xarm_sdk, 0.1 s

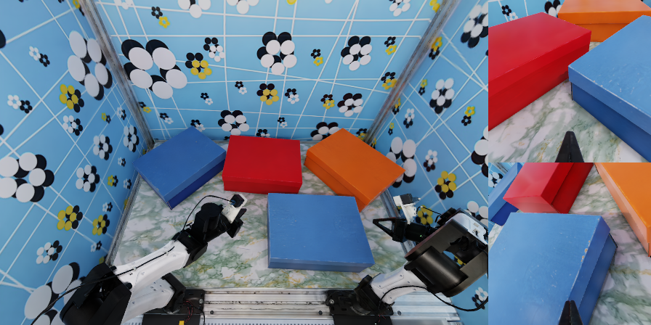R 219 -385 152, 55 66 -52, 38 -74 -55, 0. L 259 78 148, 63 -67 -39, -74 -67 -4, 0. Camera -118 73 885, 63 0 -77, 1 -100 0
right.set_servo_cartesian([218.9, -385.0, 152.5, -133.3, -41.0, -7.9])
right.set_gripper_position(0)
left.set_servo_cartesian([259.0, 77.9, 148.1, -174.7, -66.9, -52.8])
left.set_gripper_position(0)

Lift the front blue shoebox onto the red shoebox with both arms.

right.set_servo_cartesian([215.4, -376.9, 161.7, -129.9, -39.7, -9.7])
left.set_servo_cartesian([249.3, 46.1, 164.0, -175.1, -69.7, -61.3])
